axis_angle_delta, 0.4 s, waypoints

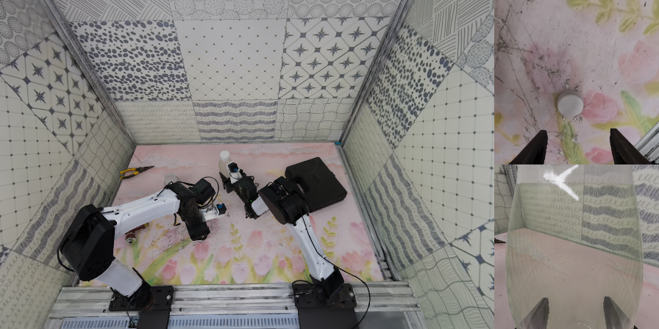R 491 39 76, 83 55 -5, 55 -83 1, 51. L 211 125 79, -3 -6 -100, -90 -43 5, 59. Camera -129 -58 879, 63 0 -77, -1 -100 -1

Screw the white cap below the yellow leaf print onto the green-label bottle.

right position: 0.3 0.3 -0.1; rotation: 0.01 0.32 0.95 0.9; gripper: 4.5
left position: 0.5 1.2 -1.3; rotation: 0.61 -0.22 0.76 6.0; gripper: 6.0
